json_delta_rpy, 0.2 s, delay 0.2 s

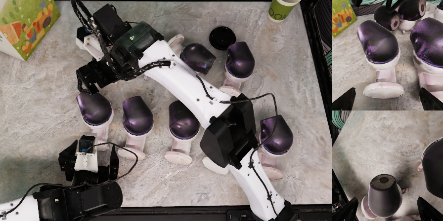R 349 140 149, 0 58 -82, 67 -61 -43, 90. L 189 143 88, 89 -4 -45, -10 -99 -11, 94. Camera -1 -21 828, 37 -3 -93, -1 -100 2

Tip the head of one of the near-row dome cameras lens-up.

{"right": {"rotation": {"roll": -0.1, "pitch": -0.2, "yaw": -0.2}, "grip": 0.95}, "left": {"position": {"x": 0.0, "y": 0.0, "z": -0.4}, "rotation": {"roll": 0.1, "pitch": 0.0, "yaw": 0.1}}}
